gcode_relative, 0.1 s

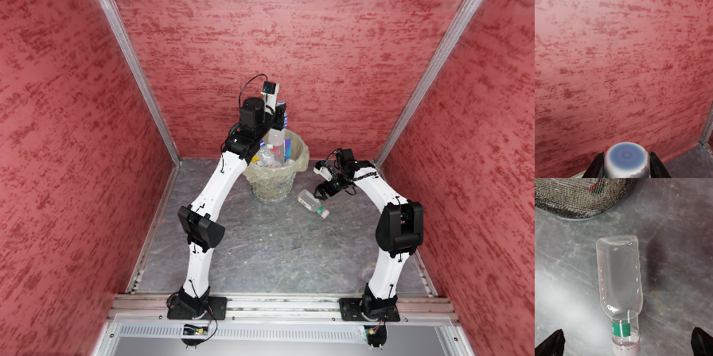R 432 -182 136, 26 35 -90, 64 -76 -11, 89. L 538 25 486, 89 -46 -2, -46 -89 3, 29. Camera -126 68 903, 63 -1 -77, 1 -100 1

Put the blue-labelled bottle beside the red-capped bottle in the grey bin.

T1 G91 G1 X0.0 Y1.4 Z-2.7 A-0.2 B0.2 C0.3 S89.4
T2 G91 G1 X0.9 Y-1.5 Z-0.8 A-0.1 B-0.3 C-0.1 S0.0
